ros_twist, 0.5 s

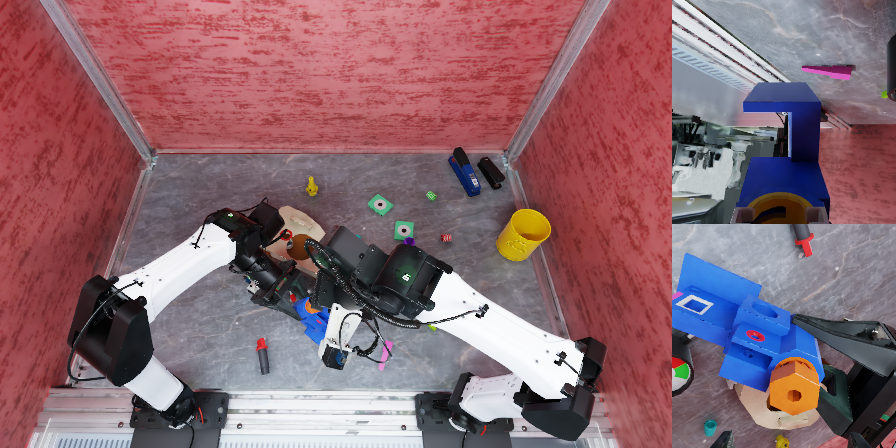R 155 -16 264, 16 45 -88, 11 88 47, 48. L 175 39 173, -45 -65 -61, 86 -50 -10, 36. Camera -83 -38 924, 52 1 -85, 1 -100 -1

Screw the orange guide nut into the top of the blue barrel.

right_twist: {linear: {x: 0.007, y: 0.017, z: -0.038}, angular: {x: 0.00, y: -0.01, z: 0.00}}
right_gripper: {position: 0.048}
left_twist: {linear: {x: 0.000, y: 0.000, z: 0.000}, angular: {x: 0.00, y: 0.00, z: 0.00}}
left_gripper: {position: 0.000}
